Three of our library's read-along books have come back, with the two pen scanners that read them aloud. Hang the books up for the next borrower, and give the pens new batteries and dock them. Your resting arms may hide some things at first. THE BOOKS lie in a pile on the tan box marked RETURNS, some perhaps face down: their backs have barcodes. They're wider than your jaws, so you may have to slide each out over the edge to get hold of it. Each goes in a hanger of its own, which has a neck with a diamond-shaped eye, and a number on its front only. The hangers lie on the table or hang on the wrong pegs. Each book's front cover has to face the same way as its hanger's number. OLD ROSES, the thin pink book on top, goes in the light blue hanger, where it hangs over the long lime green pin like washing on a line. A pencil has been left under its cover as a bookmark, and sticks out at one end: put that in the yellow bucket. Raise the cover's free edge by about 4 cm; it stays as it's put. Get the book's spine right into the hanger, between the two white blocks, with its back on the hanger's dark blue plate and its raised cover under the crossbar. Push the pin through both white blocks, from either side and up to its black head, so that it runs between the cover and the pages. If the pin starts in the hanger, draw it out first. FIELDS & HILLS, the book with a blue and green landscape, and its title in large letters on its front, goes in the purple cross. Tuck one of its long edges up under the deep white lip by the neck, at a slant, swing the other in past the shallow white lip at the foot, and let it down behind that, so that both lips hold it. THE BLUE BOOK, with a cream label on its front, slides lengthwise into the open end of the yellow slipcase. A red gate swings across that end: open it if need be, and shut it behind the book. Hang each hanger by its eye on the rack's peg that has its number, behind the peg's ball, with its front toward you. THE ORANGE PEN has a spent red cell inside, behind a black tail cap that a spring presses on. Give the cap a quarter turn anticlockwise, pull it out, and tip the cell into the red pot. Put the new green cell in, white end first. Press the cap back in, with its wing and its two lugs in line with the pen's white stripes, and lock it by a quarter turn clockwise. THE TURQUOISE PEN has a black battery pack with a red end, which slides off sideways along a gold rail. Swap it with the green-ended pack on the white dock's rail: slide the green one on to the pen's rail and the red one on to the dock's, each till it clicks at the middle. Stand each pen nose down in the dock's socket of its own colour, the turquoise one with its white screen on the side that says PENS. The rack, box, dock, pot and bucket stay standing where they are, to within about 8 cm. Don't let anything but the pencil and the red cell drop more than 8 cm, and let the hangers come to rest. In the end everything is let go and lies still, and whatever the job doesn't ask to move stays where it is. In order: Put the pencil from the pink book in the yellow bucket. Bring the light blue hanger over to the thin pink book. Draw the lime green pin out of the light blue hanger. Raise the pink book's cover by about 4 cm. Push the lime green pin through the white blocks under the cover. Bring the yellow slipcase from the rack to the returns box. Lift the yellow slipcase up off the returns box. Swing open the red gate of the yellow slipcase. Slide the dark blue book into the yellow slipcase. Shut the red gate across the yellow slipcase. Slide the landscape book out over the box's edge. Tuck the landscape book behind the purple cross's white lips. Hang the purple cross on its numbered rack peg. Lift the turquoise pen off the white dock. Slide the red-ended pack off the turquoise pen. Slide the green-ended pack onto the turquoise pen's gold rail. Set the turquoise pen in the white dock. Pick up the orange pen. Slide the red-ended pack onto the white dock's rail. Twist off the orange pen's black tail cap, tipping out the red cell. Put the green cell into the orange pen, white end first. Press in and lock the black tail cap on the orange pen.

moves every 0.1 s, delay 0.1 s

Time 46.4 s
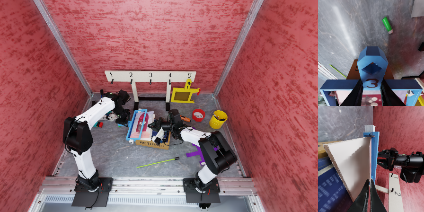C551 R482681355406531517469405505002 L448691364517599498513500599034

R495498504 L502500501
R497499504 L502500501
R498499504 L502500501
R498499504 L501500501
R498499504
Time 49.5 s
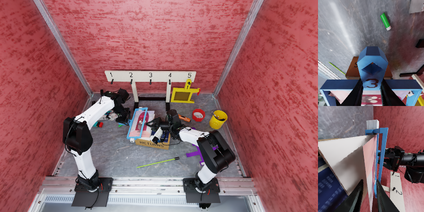C551 R482682356408532521468405507025 L450688365521598499513498599034

R555482462491495500500 L494500499499500503490
R551469453490497500514 L494500499499500503490
R548463447489500500514 L494500499499500503490
R538475459479510502508 L494500499499500503490
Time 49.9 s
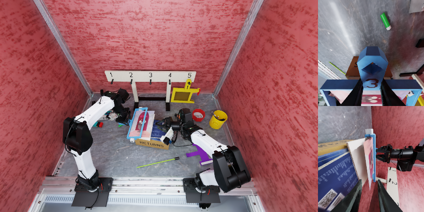C551 R498672350408532522469405510034 L450688365521598499513498599034

R530491474469519504500 L495500500500500503490
R524511486460525506500 L506501500500499503490
R524523493455530506500 L518502499500498503490
R524525495456533508500 L530502499500498502490
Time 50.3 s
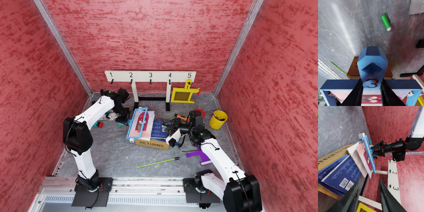C551 R507664343411534531478409534038 L450687364519598499514498599034

R523521496457535509500 L535505498498497501490
R522522496458536510500 L534510499497496502490
R521523496459536511500 L532511499497495502490
R520526495459536511500 L533510500498496502490
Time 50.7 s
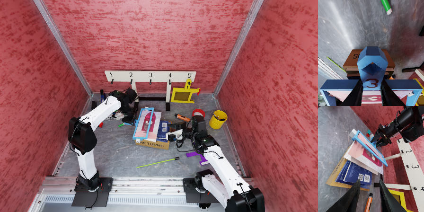C551 R513668343421541546503428569038 L461686363519598500516497599034

R518528493459535512500 L534509500498497501490
R517528492460535512500 L528512501498497501490
R518529490461536512500 L520517501498496502490
R518529489463537512500 L510516501498496502490
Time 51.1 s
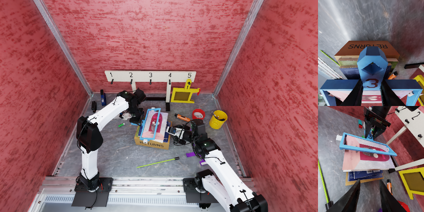C551 R517674343433551554536458584038 L471686362519598499517497599034

R518530488464537512500 L505513503499496502490
R518530488464538512500 L503511505499497501490
R518531488465538512500 L503510505500497501490
R518530487466539512500 L503510505500497501490
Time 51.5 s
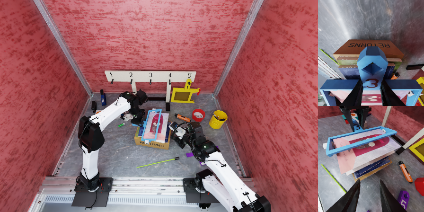C551 R521680340446563556567492574038 L473687362518598498516499599034

R518529486466539512500 L503510505500497501490
R518529485467539512500 L503509505
R517528484468539511500 L502507503
R515525484469540511500 L501503502
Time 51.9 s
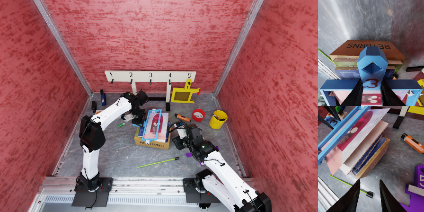C551 R525688337458574552588520542038 L473690363517598498514499599034

R514523483470540510500
R513520483471541510500
R512517484472541509500
R510515483473541509500
